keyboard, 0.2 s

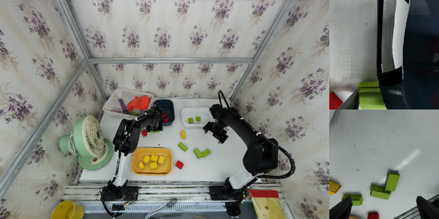R 314 764 415, 0 100 -1, 69 -1 -72, 89. L -66 874 532, -3 98 20, 99 0 13, 63. Camera 889, 1 77 64, 100 -1 0

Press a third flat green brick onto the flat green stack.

L> d13 r13 s9 k1 e4 x41
